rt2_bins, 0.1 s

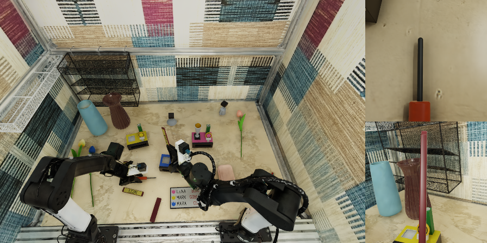R 278 -10 231, 81 58 10, 59 -80 -14, 3. L 237 146 15, -1 -61 -79, -100 0 2, 27. Camera -116 -60 887, 62 -1 -78, -3 -100 -1

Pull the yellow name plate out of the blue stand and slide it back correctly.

0 128 128 128 128 128 128 255 128 127 140 123 128 132 141
